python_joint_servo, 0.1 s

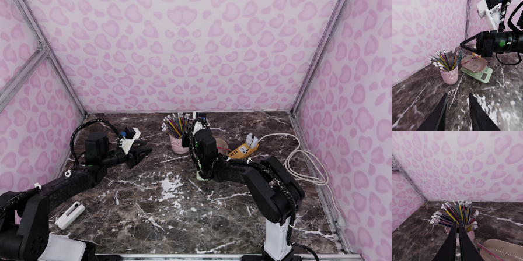R joints 36 106 58 40 14 17, 461 -22 210, 92 37 -14, 32 -91 -28, 5. L joints -8 82 41 16 43 18, 368 137 193, 56 -77 -31, -81 -59 0, 38. Camera -132 -66 886, 64 2 -76, 1 -100 -2
right.servo_j([0.621, 1.857, 1.020, 0.704, 0.246, 0.302])
right.gripper.move(0.005)
left.servo_j([-0.148, 1.434, 0.715, 0.287, 0.747, 0.316])
left.gripper.move(0.038)

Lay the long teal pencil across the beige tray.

right.servo_j([0.595, 1.676, 1.050, 0.543, 0.222, 0.294])
right.gripper.move(0.000)
